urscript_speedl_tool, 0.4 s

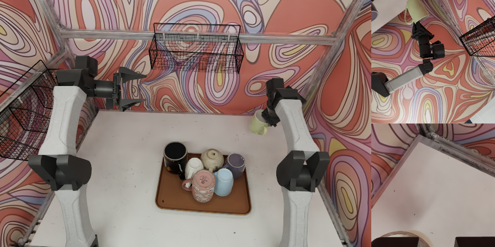R 367 634 601, 43 80 41, 50 17 -85, 6. L -138 368 510, 96 21 17, -1 -59 80, 74. Camera 790, 0 72 69, 100 1 0

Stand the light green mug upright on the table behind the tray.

speedl(in_tool([0.004, 0.012, 0.004, -0.06, 0.01, -0.01]), a=5) # right
rq_move(255) # right
speedl(in_tool([0.000, 0.000, 0.000, 0.00, 0.00, 0.00]), a=5) # left
rq_move(0) # left
